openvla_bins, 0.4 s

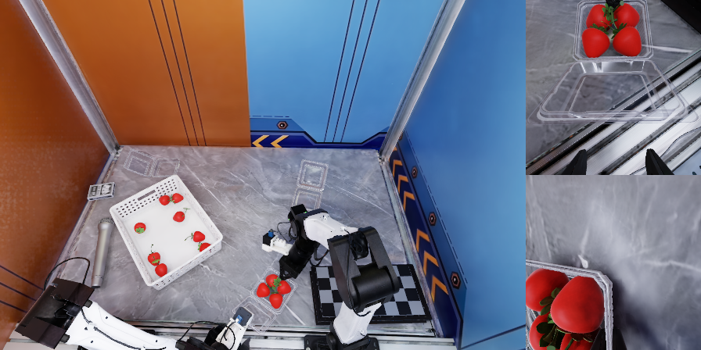R 65 309 898, -39 78 49, 51 -26 82, 5. L -60 412 745, 38 5 92, 82 45 -36, 45. Camera 920, -1 -64 -77

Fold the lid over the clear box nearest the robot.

128 128 128 128 128 128 8 139 111 135 128 128 128 120
